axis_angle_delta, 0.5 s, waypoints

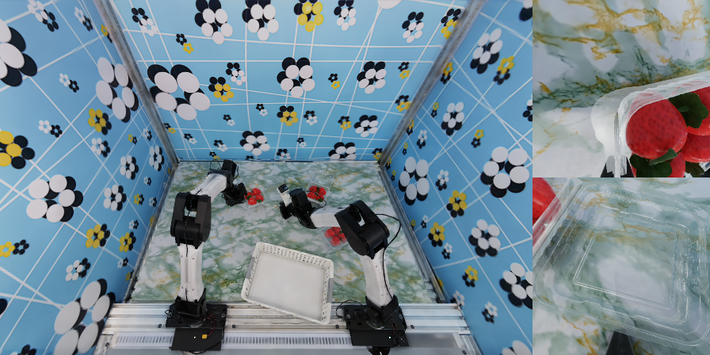R 457 -5 14, 64 45 -62, 58 -82 0, 0. L 452 175 48, 16 -37 -91, 33 -85 40, 6. Camera -108 68 900, 64 0 -77, 1 -100 0

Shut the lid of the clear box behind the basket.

right position: 2.8 1.3 5.1; rotation: 0.56 -0.83 0.01 8.6; gripper: 0.0
left position: 0.0 0.0 -1.4; rotation: -0.43 0.90 -0.04 0.4; gripper: 0.0
